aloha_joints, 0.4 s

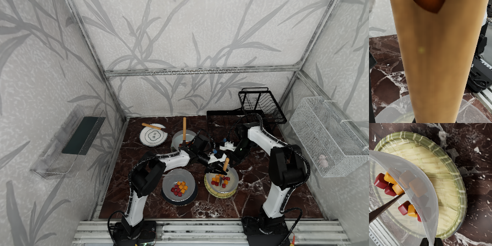R joints 8 106 79 -78 -24 -35, 267 -197 96, -29 37 -88, 57 -67 -47, 5. L joints -46 118 77 0 70 33, 210 -141 149, -50 -84 -23, -87 49 10, 17. Camera -132 36 904, 67 1 -75, -3 -100 -4
[-0.803, 2.054, 1.339, 0.004, 1.220, 0.580, 0.17, 0.145, 1.852, 1.386, -1.365, -0.419, -0.607, 0.06]

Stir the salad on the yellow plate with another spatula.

[-0.835, 2.074, 1.359, -0.016, 1.225, 0.468, 0.00, 0.145, 1.852, 1.386, -1.365, -0.419, -0.607, 0.02]
